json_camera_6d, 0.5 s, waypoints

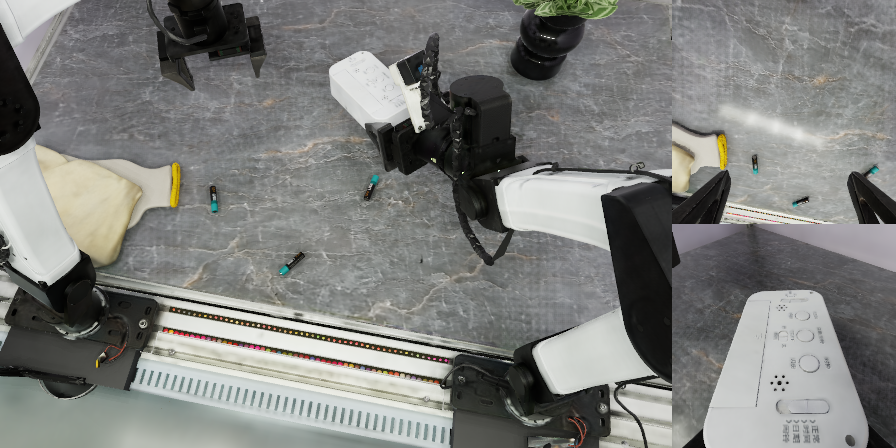R 81 -152 731, -51 -47 72, 83 -49 27, 75. L -160 -211 716, 5 39 92, 98 -20 4, 87. Camera 710, -1 -40 -92
{"right": {"position": [0.081, -0.152, 0.731], "rotation": [-0.232, -0.733, -0.639, 0.827, -0.495, 0.267], "gripper": 0.075}, "left": {"position": [-0.160, -0.211, 0.716], "rotation": [-0.202, -0.900, 0.386, 0.978, -0.204, 0.036], "gripper": 0.087}}

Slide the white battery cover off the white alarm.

{"right": {"position": [0.019, -0.180, 0.783], "rotation": [-0.205, -0.555, -0.806, 0.704, -0.656, 0.272], "gripper": 0.034}, "left": {"position": [-0.121, -0.210, 0.718], "rotation": [-0.552, -0.787, 0.276, 0.759, -0.611, -0.224], "gripper": 0.057}}
